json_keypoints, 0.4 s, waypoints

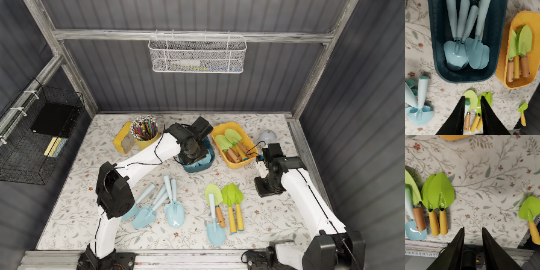R 224 -283 120, 13 1 -99, 16 -99 1, 33. L 363 -25 144, 28 -17 -94, 35 -90 27, 28. Camera -106 -40 893, 62 -1 -79, -1 -100 0
{"right": {"points": [209.1, -284.2, 239.4, 220.2, -257.2, 120.0, 228.8, -309.5, 120.8]}, "left": {"points": [328.5, -4.4, 257.7, 371.2, -46.5, 150.9, 354.2, -3.2, 138.0]}}

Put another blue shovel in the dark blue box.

{"right": {"points": [209.1, -284.2, 239.4, 220.3, -257.4, 120.0, 228.7, -309.4, 120.8]}, "left": {"points": [184.5, -62.3, 221.3, 219.5, -83.8, 106.0, 209.7, -37.2, 104.2]}}
